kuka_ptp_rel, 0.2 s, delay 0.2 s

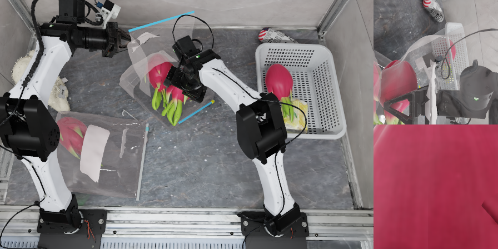R joints 32 131 111 -52 -9 52, 427 -14 59, 16 28 -95, -33 -89 -32, 92. L joints -4 120 109 -43 60 -23, 487 121 236, 22 -88 -41, -20 -45 87, 2. Camera -49 -31 909, 38 0 -92, 1 -100 1

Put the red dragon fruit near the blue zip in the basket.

R: PTP_REL {A1 -0.30, A2 0.98, A3 1.79, A4 -0.76, A5 -0.11, A6 -0.31}
R: GRIP(93.4)
L: PTP_REL {A1 0.00, A2 0.00, A3 -0.05, A4 0.04, A5 0.00, A6 0.00}
L: GRIP(0.0)
